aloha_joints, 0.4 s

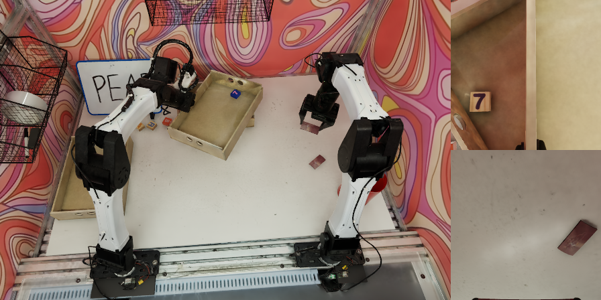R joints -1 116 111 -87 -5 24, 378 -297 149, -3 9 -100, -43 -90 -7, 58. L joints -18 119 103 -38 11 8, 501 104 142, 47 -36 -80, -51 -86 8, 6. Camera -136 -4 870, 51 -1 -86, -5 -100 -2
[-0.320, 2.083, 1.796, -0.662, 0.195, 0.138, 0.06, -0.013, 2.030, 1.933, -1.510, -0.088, 0.417, 0.58]

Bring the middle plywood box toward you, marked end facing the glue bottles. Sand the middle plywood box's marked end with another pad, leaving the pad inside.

[-0.343, 2.041, 1.804, -0.809, 0.509, 0.592, 0.00, -0.026, 1.967, 1.933, -1.494, -0.111, 0.477, 0.17]
